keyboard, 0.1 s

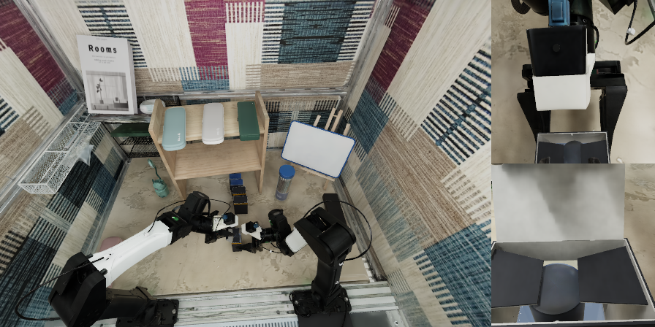R -29 841 303, -97 26 -4, -4 0 100, 61. L -55 747 300, 79 61 6, 2 7 -100, 22. Camera 900, 0 77 64, 100 0 0

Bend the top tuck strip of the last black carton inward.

R> x2 L> a10 r3 s1 i1 q1 l1 x1
